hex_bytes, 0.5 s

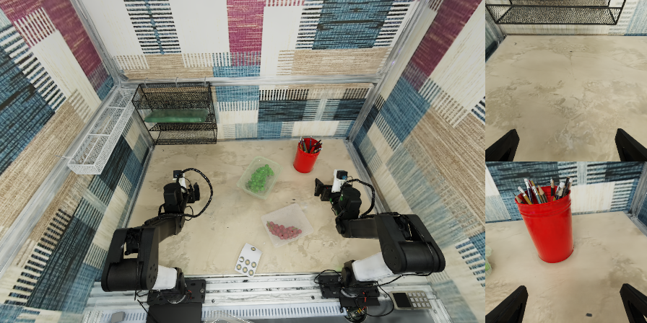R 356 763 500, -2 26 97, 100 7 0, 90. L -265 774 490, -6 45 89, 100 0 7, 90. Camera 879, -1 78 63, 100 2 0

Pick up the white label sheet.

7D169B5DF7946DB84F000800800800800800800000
